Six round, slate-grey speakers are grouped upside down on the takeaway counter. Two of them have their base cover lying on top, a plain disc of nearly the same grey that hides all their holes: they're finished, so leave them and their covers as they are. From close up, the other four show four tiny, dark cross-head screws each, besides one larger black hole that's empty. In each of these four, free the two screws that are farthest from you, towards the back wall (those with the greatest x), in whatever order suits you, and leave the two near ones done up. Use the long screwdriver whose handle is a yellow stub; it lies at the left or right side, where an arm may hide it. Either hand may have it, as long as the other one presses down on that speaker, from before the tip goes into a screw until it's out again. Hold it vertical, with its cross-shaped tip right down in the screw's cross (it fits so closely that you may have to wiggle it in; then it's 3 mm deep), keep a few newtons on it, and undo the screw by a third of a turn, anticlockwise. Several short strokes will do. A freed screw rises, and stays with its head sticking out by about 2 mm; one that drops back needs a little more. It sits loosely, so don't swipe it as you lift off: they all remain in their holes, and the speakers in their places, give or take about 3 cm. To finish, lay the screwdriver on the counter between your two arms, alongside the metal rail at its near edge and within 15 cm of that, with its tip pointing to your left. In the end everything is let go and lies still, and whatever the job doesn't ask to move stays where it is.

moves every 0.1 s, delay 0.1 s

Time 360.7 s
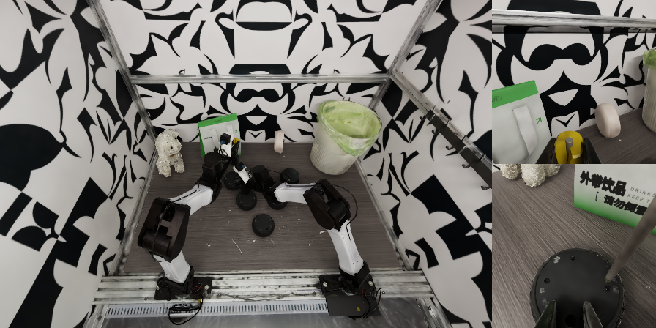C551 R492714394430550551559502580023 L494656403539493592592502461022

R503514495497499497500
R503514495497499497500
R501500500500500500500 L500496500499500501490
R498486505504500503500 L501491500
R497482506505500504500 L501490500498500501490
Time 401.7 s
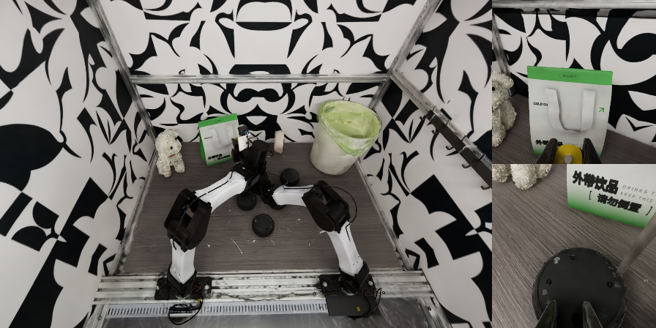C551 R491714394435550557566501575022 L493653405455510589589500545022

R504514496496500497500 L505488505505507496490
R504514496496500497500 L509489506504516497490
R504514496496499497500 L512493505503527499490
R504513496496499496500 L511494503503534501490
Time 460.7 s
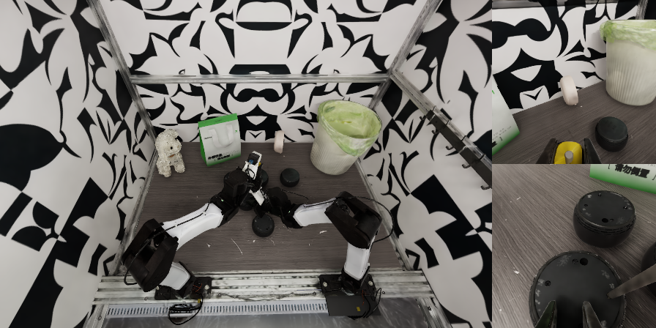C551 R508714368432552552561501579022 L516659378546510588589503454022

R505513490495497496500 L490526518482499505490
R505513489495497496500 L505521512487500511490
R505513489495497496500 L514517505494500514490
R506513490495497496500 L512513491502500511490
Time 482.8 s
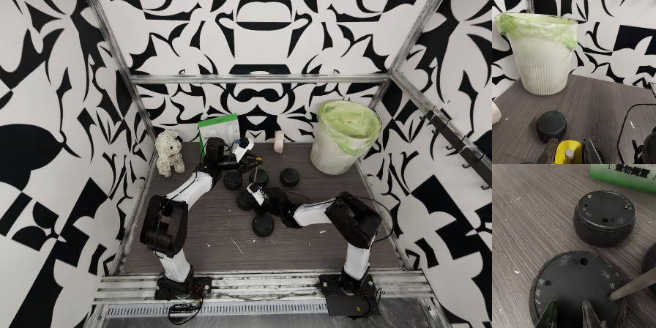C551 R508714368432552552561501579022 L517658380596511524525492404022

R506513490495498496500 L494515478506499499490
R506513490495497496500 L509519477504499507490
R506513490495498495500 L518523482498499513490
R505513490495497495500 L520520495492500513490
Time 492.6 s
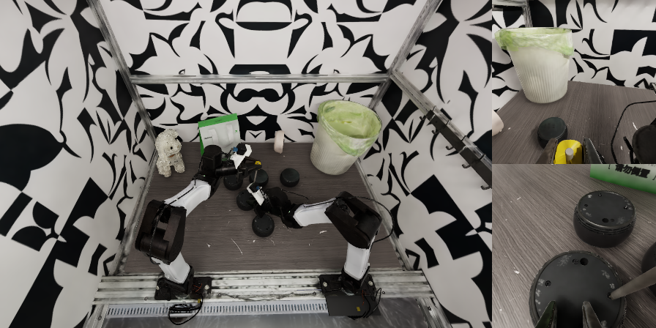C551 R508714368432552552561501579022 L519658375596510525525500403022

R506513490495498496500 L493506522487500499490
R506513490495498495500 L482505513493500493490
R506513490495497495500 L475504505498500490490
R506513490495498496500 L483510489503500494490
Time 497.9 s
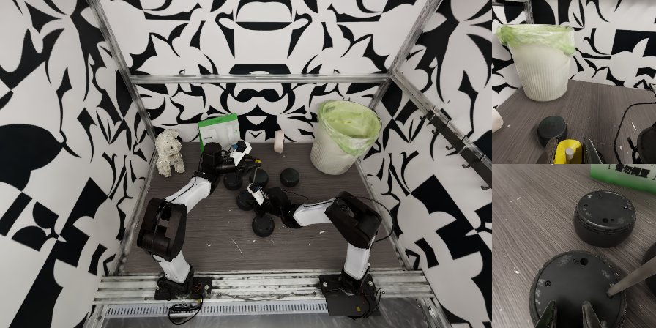C551 R508714368432552552561501579022 L517657377596508525525499403022

R506513490495498496500 L501466500515500496490
R506513490495497495500 L501474499512500497490
R506513490495497495500 L496485494506501497490
R506513490495498496500 L493495490500501498490
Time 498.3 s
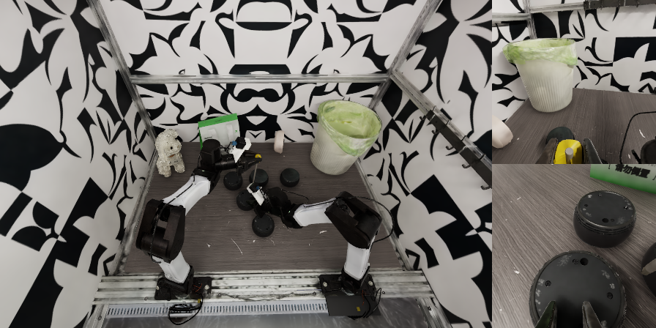C551 R508714368432552552561501579022 L517650377597502526526508404022

R506513490495498496500 L493502491497501499490
R506513490495498495500 L495513491494502500490
R506513490495498495500 L498521493493502500490
R506513490495498496500 L498526494492502501490
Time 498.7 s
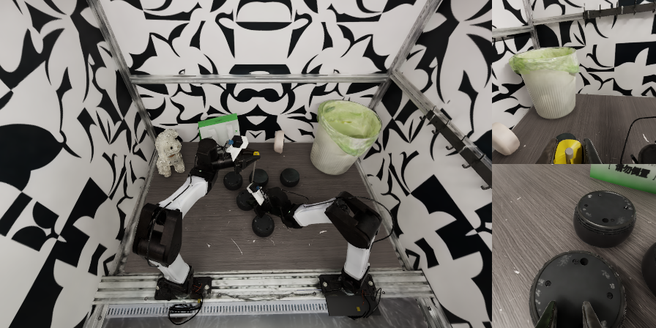C551 R508714368432552552561501579022 L515647376596500527527510404022

R506513490495498496500 L498526494492502501490
R506513490495498496500 L498523495493502501490
R506513490495498495500 L498524495493502501490
R506513490495498496500 L499524494493502501490
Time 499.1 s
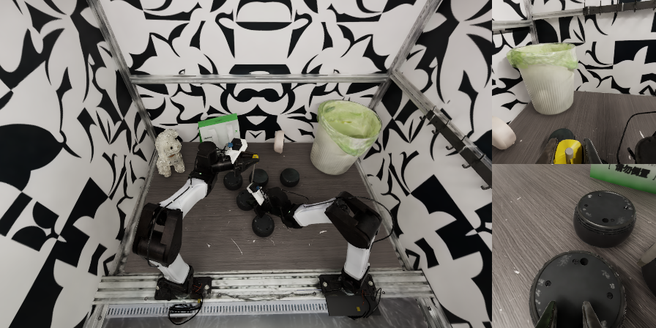C551 R508714368432552552561501579022 L515650375596501527527508404022

R506513490495498495500 L499522495494502501490
R506513490495498496500 L500519495494502501490
R506513490495498496500 L500516496495502501490
R506513490495498495500 L500516496494502501490
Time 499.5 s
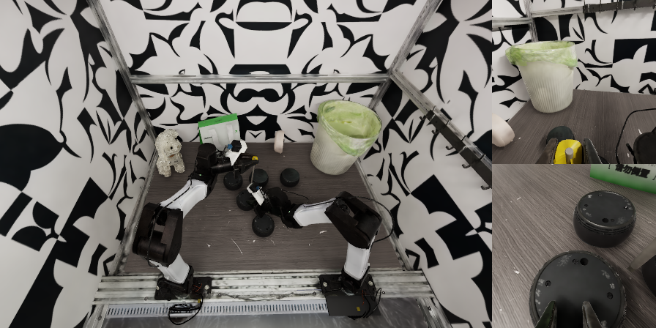C551 R508714368432552552561501579022 L514651375596501527527507404022

R506513490495498495500 L500516496494502501490
R506513490495498496500 L500516496494502501490
R506513490495498496500 L500514497495502501490
R506513490495497496500 L501510498496501500490
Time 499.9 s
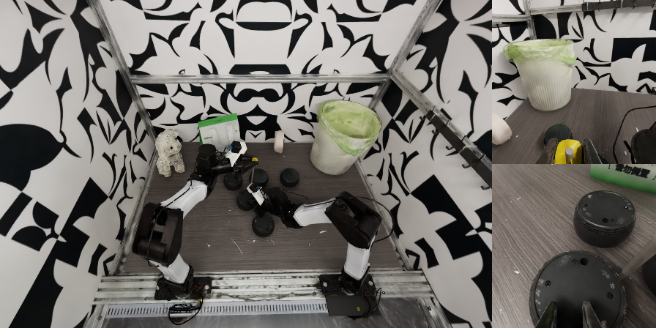C551 R508714368432552552561501579022 L514654374597502526526505403022

R506513490495498495500 L501507500
R506513490495498496500 L501506501
R506513490495498495500 L501504501
R506513490495498496500 L501503501
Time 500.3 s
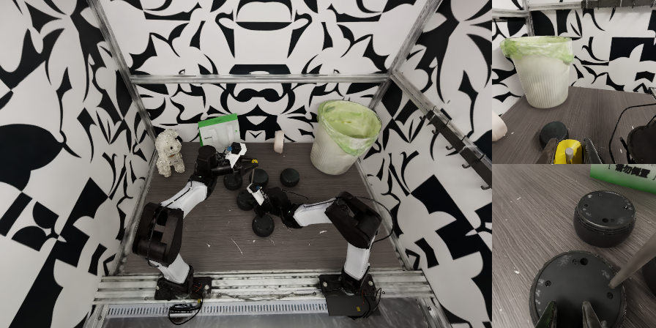C551 R508714368432552552561501579022 L514655374597502525525503403022

R506513490495498496500 L501503501
R506513490495498495500 L500502501
R506513490495498495500
R506513490495498496500
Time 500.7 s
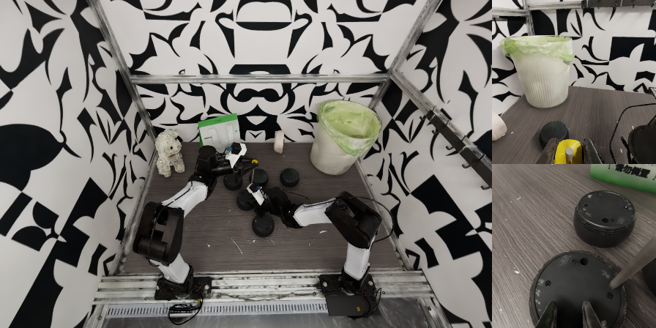C551 R508714368432552552561501579022 L514655374597502525525503403022

R506513490495498496500
R506513490495498495500 L505503506497497501490
R506513490495498495500 L510505511494494502490
R506513490495498496500 L511507510494494502490
R506513490495498496500 L510505508496495502490
R506513490495498495500 L506500505498497501490
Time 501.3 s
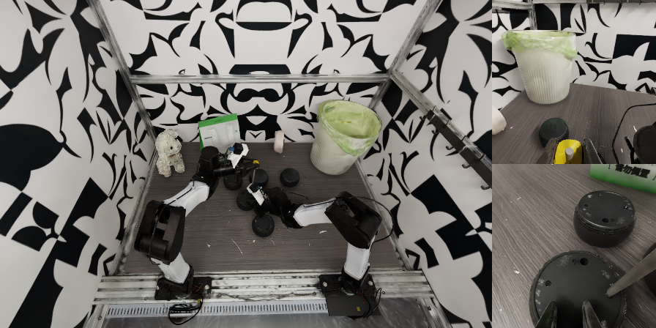C551 R508714368432552552561501579022 L516658375596504528528499404022

R506513490495498496500 L504499505
R506513490495498496500 L503498504
R506513490495498496500 L503498504
R506513490495498496500 L503498504
R506513490495498495500 L503498504
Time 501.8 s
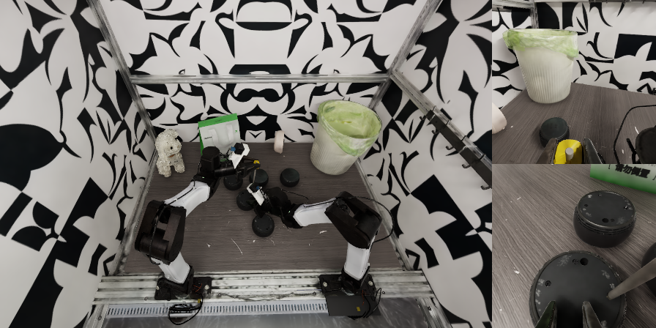C551 R508714368432552552561501579022 L516658376596505529529499404022

R506513490495498495500 L503500503
R506513490495498496500 L502502502
R506513490495498496500 L501508501497499502490
R506513490495498495500 L501514501494499503490
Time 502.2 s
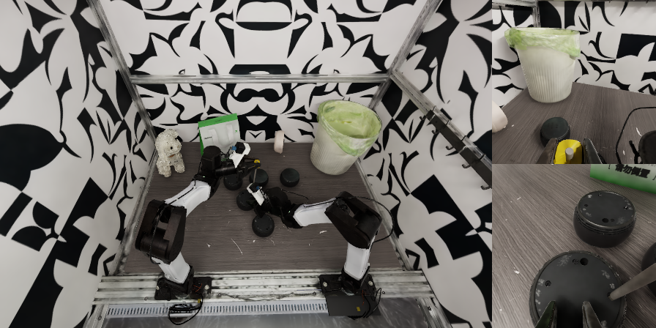C551 R508714368432552552561501579022 L517658376595505530530498405022

R506513490495497495500 L503514504492500503490
R506513490495498496500 L506513506491501504490
R506513490495498496500 L497509507492501499490
R506513490495498495500 L487506507495500494490
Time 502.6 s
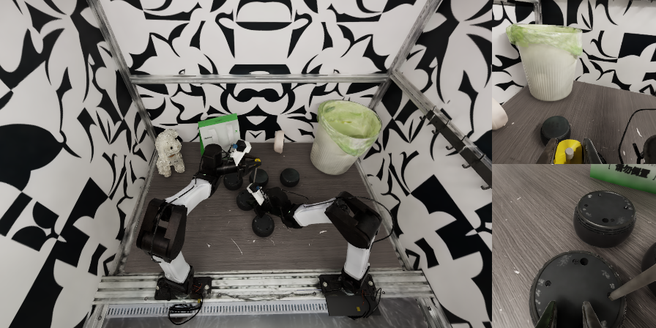C551 R508714368432552552561501579022 L518658379595508530531494405022

R506513490495498496500 L486510495500500495490
R506513490495498496500 L488514484505500497490
R506513490495497495500 L501519478505501505490
R506513490495498496500 L510524479502500511490
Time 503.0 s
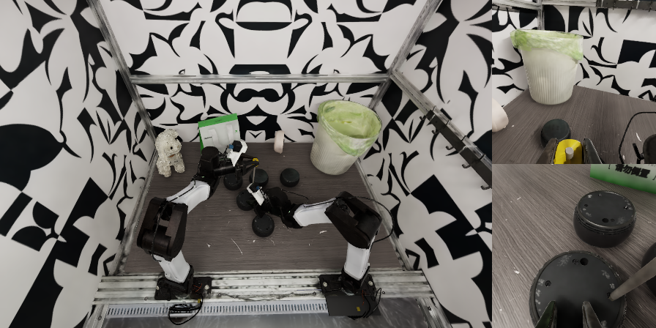C551 R508714368432552552561501579022 L515658377595501531531497405022

R506513490495498496500 L515522491495501513490
R506513490495498496500 L516519501490501513490
R506513490495498495500 L505513514487500506490
R506513490495498495500 L493507521487500499490
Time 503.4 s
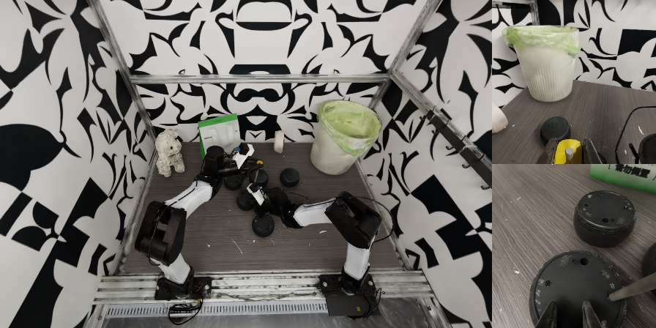C551 R508714368432552552561501579022 L520658377595510530530499405022

R506513490495498496500 L482506512492500493490
R506513490495498496500 L475505504498500490490
R506513490495498496500 L484510488503500494490
R506513490495498495500 L494516477506500499490
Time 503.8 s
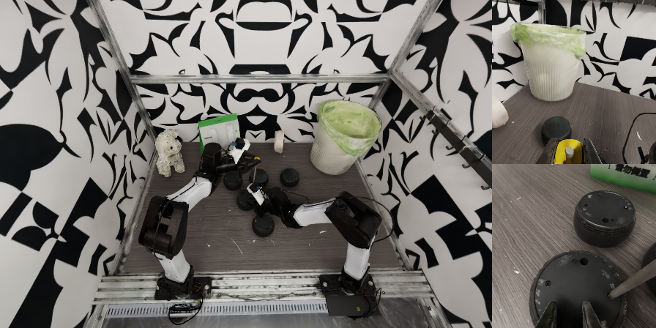C551 R508714368432552552561501579022 L515658380595503531531492405022

R506513490495498495500 L509520475504500507490
R506513490495498496500 L518524478500500514490
R506513490495498496500 L520521492493501513490
R506513490495498496500 L517517503487502511490
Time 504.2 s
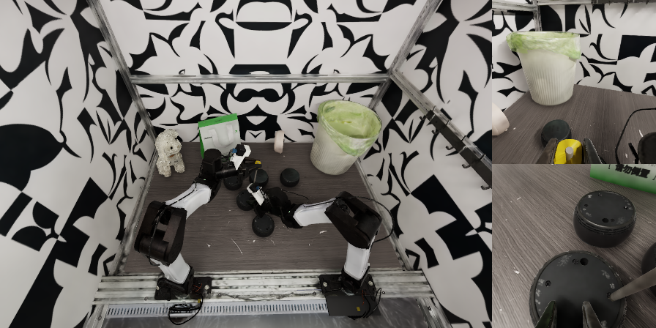C551 R508714368432552552561501579022 L520658375595506531531502405022

R505513490495498495500 L501513512486501504490
R505513490495497495500 L491510513487501499490
R506513490495498496500 L485507510490501496490
R506513490495498496500 L486507508492502496490
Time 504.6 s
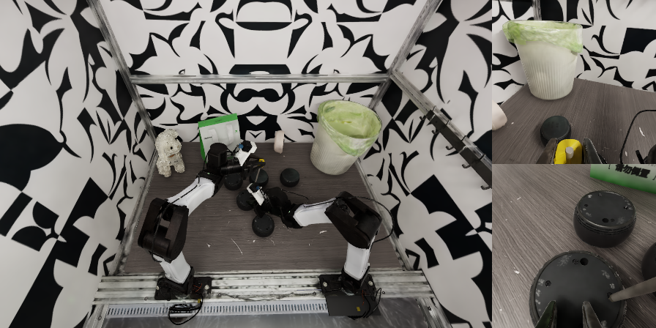C551 R508714368432552552561501579022 L520658379595510531531495405022

R506513490495498496500 L488507500496501496490
R506513490495498495500 L490507494500501497490
R506513490495498495500 L490507490503501498490
R506513490495498496500 L490508489503501499490
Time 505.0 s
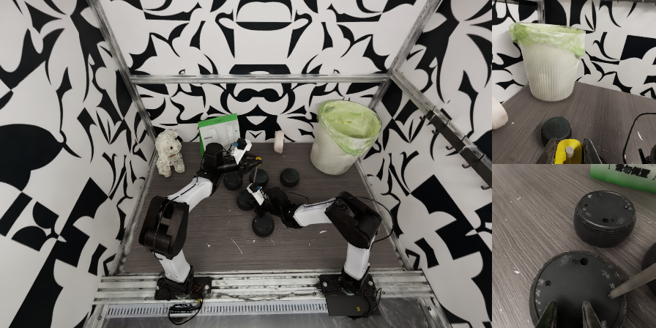C551 R508714368432552552561501579022 L518658380595506531531493405022

R506513490495498496500 L495505489503501501490
R506513490495498495500 L500503490503501502490
R506513490495498495500 L501503492502501503490
R506513490495498495500 L499503492502501503490
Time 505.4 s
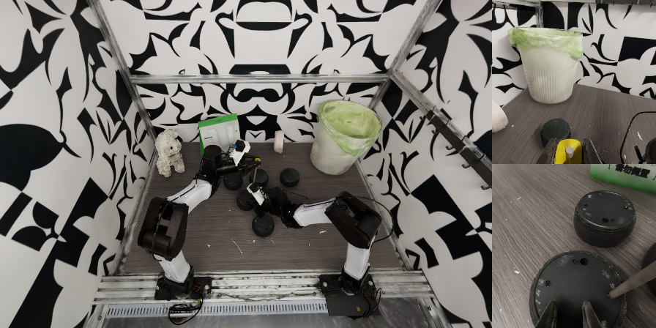C551 R508714368432552552561501579022 L518658378595504530531496405022

R506513490495498496500 L498503493
R506513490495497496500 L498503494
R506513490495498496500 L498503495
R506513490495498495500 L498503495
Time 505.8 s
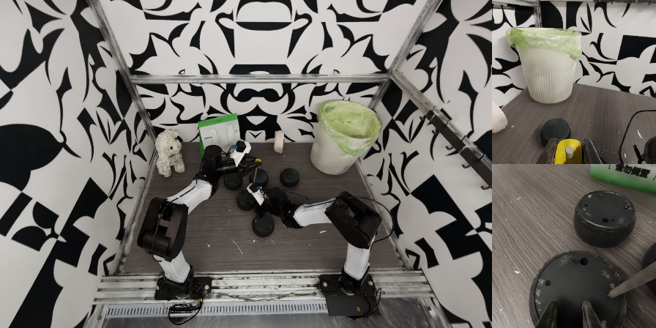C551 R508714368432552552561501579022 L518658378595505530530497405022

R506513490495498495500 L498503495
R506513490495498495500 L498503496
R506513490495498496500 L498503497
R506513490495498496500 L498503499
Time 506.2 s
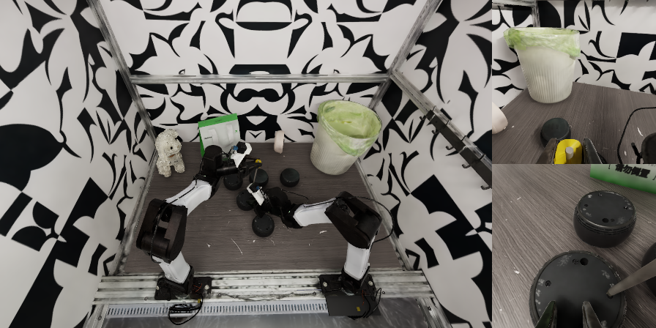C551 R508714368432552552561501579022 L518658377595506529530499404022

R506513490495498495500 L499503500
R506513490495498495500 L499503500
R506513490495498495500 L499503500
R506513490495498496500 L499503500
R506513490495498496500 L499503501
R506513490495498495500 L499503501
R506513490495498495500 L499503501
R505513490495497496500 L499503501
R506513490495498496500 L500503501
R506513490495498495500 L500503501
R506513490495498496500 L500503501
R506513490495498495500 L500503500
R506513490495498496500 L500503500
R506513490495498495500 L500503500
R506513490495498495500 L501503500
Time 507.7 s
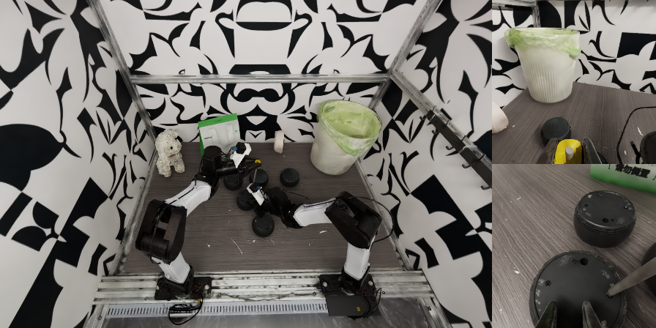C551 R508714368432552552561501579022 L517658377595506530530499405022

R506513490495498495500 L501502500
R506513490495498496500 L501486500506500498490
R506513490495498495500 L502469500513500497490
R506513490495498496500 L502469500512500497490
R506513490495498496500 L502470500512500497490
R506513490495498495500 L502470500512500497490
R506513490495498496500 L502470500512500497490
R506513490495498495500 L502470500512500497490
R506513490495498496500 L502470500512500497490
R506513490495498496500 L497471495510503496490
R506513490495498495500 L493474491508505495490
R506513490495498496500 L493479489506506496490
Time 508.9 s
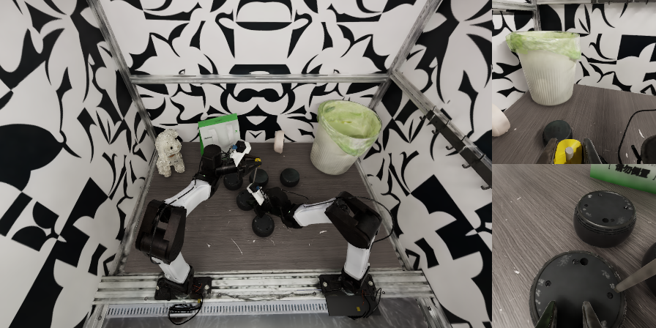C551 R508714368432552552561501579022 L517655376596504529529501404022

R506513490495498495500 L493487491505504497490
R506513490495498496500 L495494493504503498490
R506513490495498496500 L496499494504503499490
R506513490495498495500 L496503494503502499490
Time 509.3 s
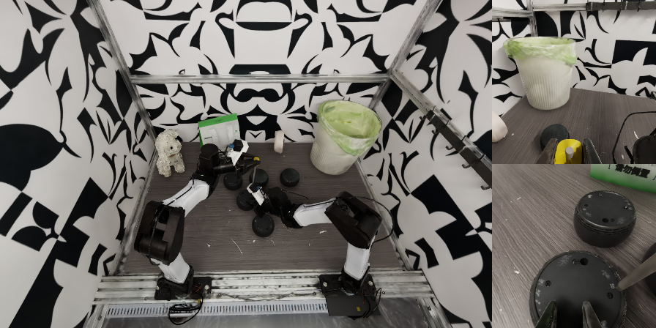C551 R508714368432552552561501579022 L516653376596502527527501404022

R506513490495498495500 L495506495502502499490
R506513490495498496500 L496508495
R506513490495498496500 L496506496
R506513490495498495500 L497504497503501499490
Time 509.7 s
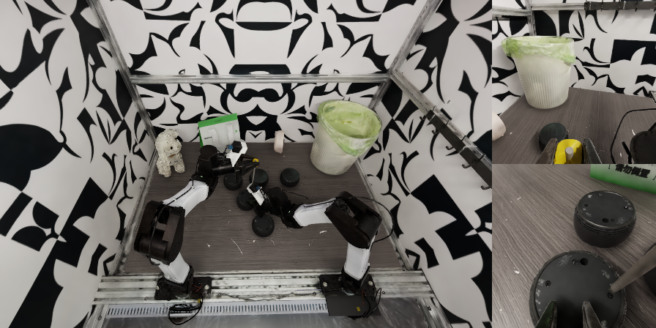C551 R508714368432552552561501579022 L515655375597501526526500403022

R506513490495498496500 L498503497
R506513490495498496500 L498503497
R506513490495498495500 L498503498
R506513490495498495500 L498503498
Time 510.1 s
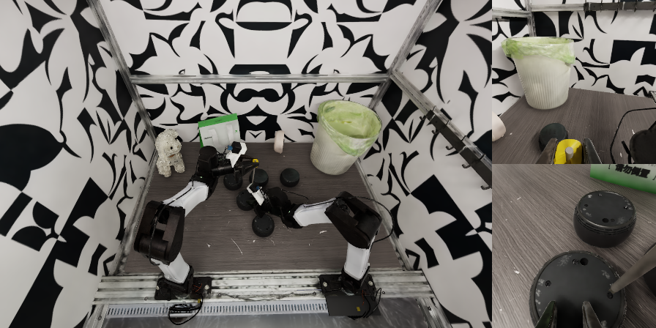C551 R508714368432552552561501579022 L515655375597501526526501403022

R506513490495498495500 L499502498
R506513490495498495500 L499502499
R506513490495498496500
R506513490495498496500
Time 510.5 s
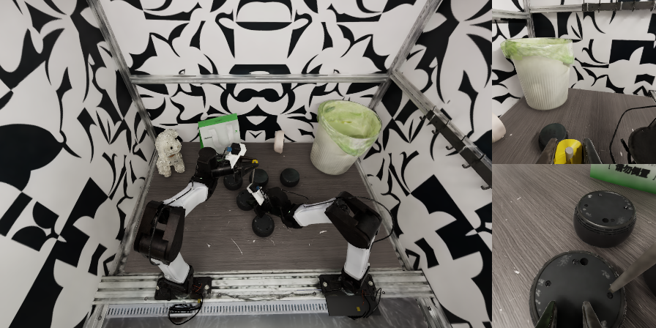C551 R508714368432552552561501579022 L514655374597500525525502403022

R506513490495498495500
R506513490495498495500
R506513490495498496500 L500502501
R506513490495498496500 L506504505496503502490
R506513490495498495500 L511506510493506503490
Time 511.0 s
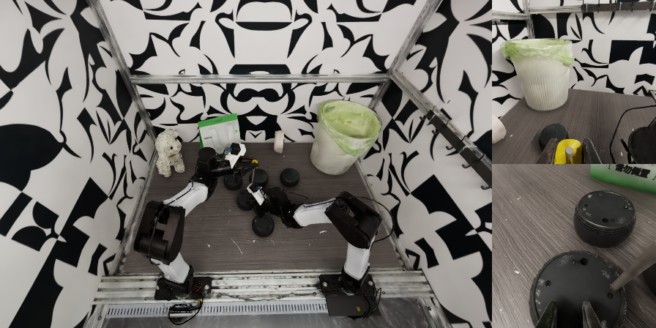C551 R508714368432552552561501579022 L514655374597500525525502403022

R506513490495498496500 L511506510494505503490
R506513490495498495500 L509505505496504502490
R506513490495498495500 L506502498499503501490
R506513490495498496500 L505500498
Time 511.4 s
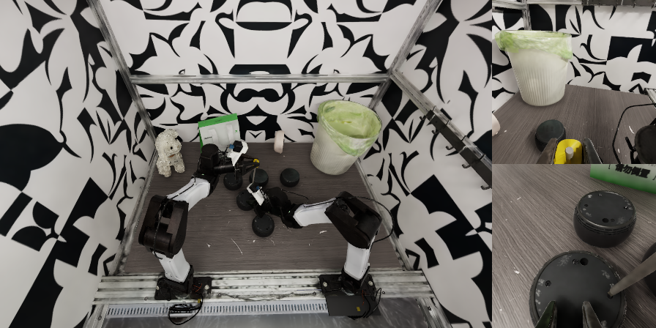C551 R508714368432552552561501579022 L516658377598503522522497402022

R506513490495498496500 L505499499
R506513490495498496500 L504499500
R506513490495498496500 L504499500
R506513490495497495500 L504499500
R506513490495498495500 L504501500499501501490
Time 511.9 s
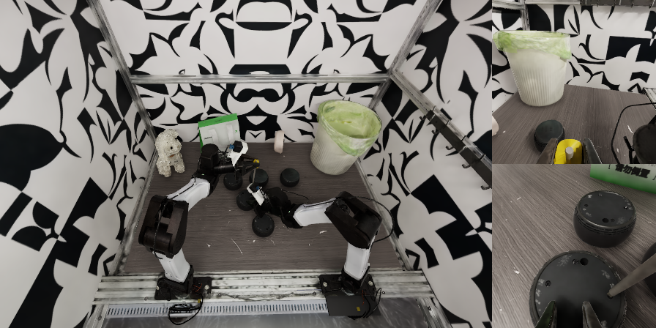C551 R508714368432552552561501579022 L516658377598503521521497402022

R506513490495498495500 L504503500
R506513490495498496500 L503508500497500502490
R506513490495498496500 L502514501494500503490
R506513490495498495500 L504512504492500503490
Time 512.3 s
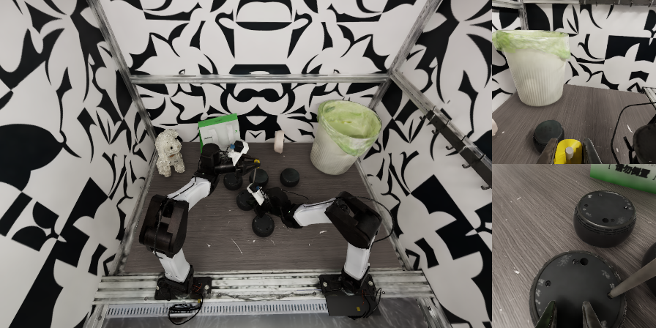C551 R508714368432552552561501579022 L517658377598503520520498402022

R506513490495498496500 L506511507491500503490
R506513490495498496500 L497508509492500499490
R506513490495498495500 L488506509494499494490
R506513490495498495500 L487510497498499495490
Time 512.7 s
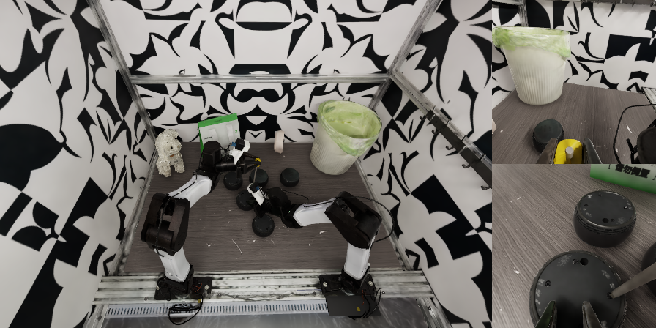C551 R508714368432552552561501579022 L517658379598503519519494402022

R506513490495498495500 L488514486502498497490
R506513490495498496500 L500519481502498504490
R506513490495498496500 L510524482499498511490
R506513490495498496500 L515521495492499512490
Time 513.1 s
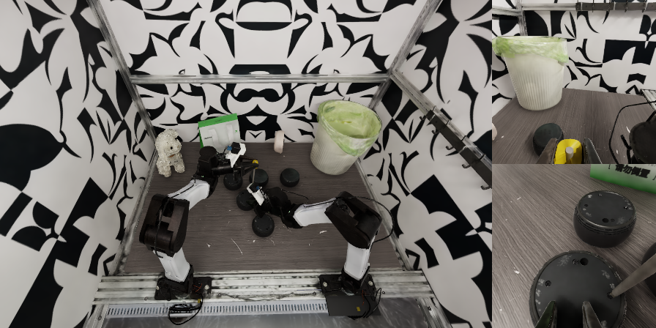C551 R508714368432552552561501579022 L516658374598500519519502402022

R506513490495498495500 L517518506487499512490
R506513490495498495500 L505512518484498505490
R506513490495498496500 L494505524485498498490
R506513490495498495500 L483505515491498493490
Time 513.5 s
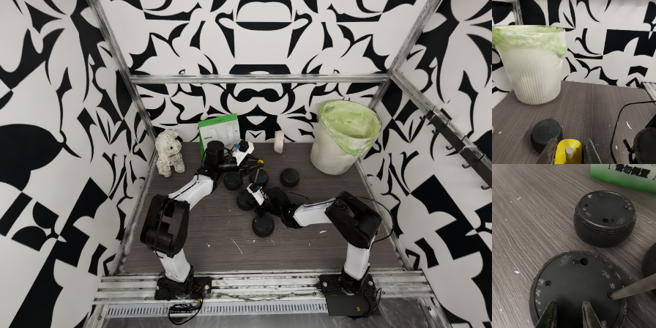C551 R508714368432552552561501579022 L520658377598507518519498402022

R506513490495498496500 L476505507496498490490
R506513490495498496500 L484511491501498494490
R506513490495498495500 L495516481504497499490
R506513490495498495500 L509520479501498507490
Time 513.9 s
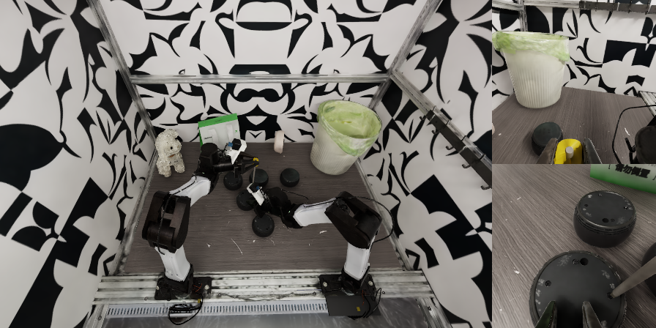C551 R508714368432552552561501579022 L515658377598499519519497402022

R506513490495498496500 L518524483497497513490
R506513490495498496500 L520520497491498512490
R506513490495498496500 L517515508485499510490
R506513490495498495500 L502512516484499504490
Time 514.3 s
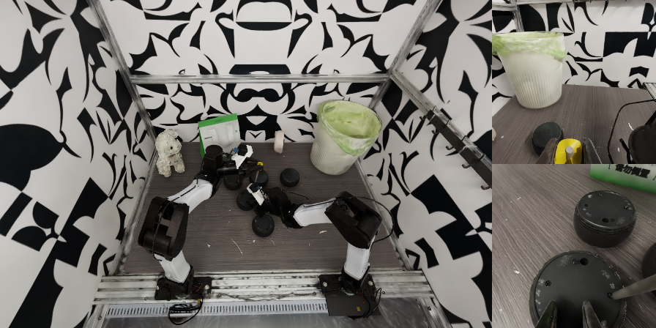C551 R508714368432552552561501579022 L521658375598506519519501402022

R506513490495498496500 L492509518487498499490
R506513490495498496500 L486506514490498496490
R506513490495498496500 L486506511491499496490
R506513490495498495500 L487506505495499497490
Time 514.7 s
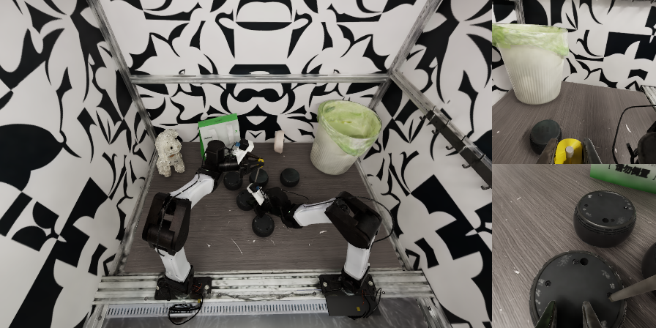C551 R508714368432552552561501579022 L519658379598506519519494402022

R506513490495498495500 L488507498499498497490
R506513490495498495500 L489508494501498498490
R506513490495498496500 L490508493501498498490
R506513490495498496500 L495507495501498500490
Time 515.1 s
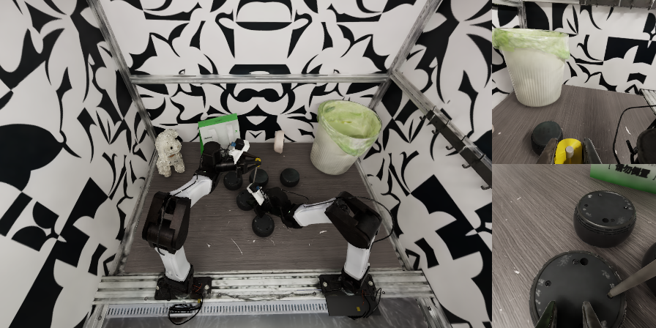C551 R508714368432552552561501579022 L517658378598502519519496402022

R506513490495498495500 L498506496
R506513490495498495500 L501504496500498502490
R506513490495498496500 L501504496500498503490
R506513490495498496500 L500504497500498503490
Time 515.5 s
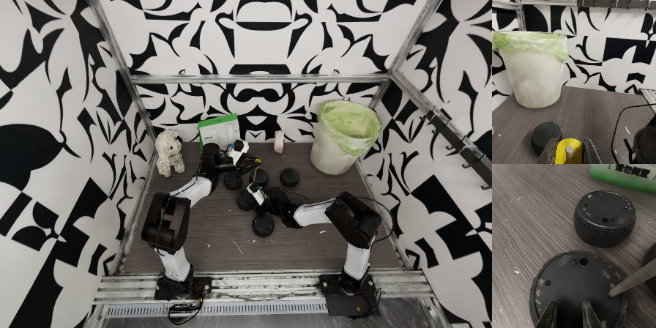C551 R508714368432552552561501579022 L517658377598502518518497402022

R506513490495498495500 L499504498499498502490
R506513490495498495500 L498504500499497502490
R506513490495498495500 L498504500498497501490
R506513490495498496500 L498504500498497501490
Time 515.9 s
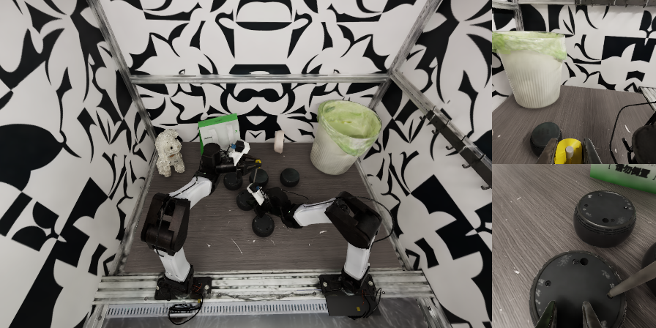C551 R508714368432552552561501579022 L518658376598503518518498402022

R506513490495498495500 L497504500498497501490
R506513490495498495500 L498504500
R506513490495498496500 L498504500
R506513490495498496500 L499504499
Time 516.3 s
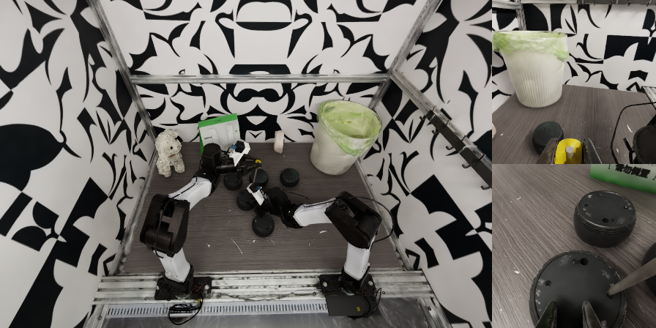C551 R508714368432552552561501579022 L518658376598503520520499402022

R506513490495498495500 L500504499
R506513490495498495500 L500504499
R506513490495498496500 L500504500
R506513490495498496500 L500503499
